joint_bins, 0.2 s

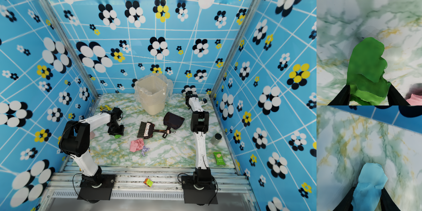R joints 0 156 139 -63 38 69, 545 -414 17, 12 -62 -78, -96 -27 7, 40. L joints -11 104 65 -52 0 -12, 301 242 36, -1 0 -100, 1 -100 0, 57. Camera -116 -71 874, 65 2 -76, 2 -100 -1

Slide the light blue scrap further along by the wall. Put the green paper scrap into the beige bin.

128 128 127 128 128 128 100 128 128 128 127 128 128 145
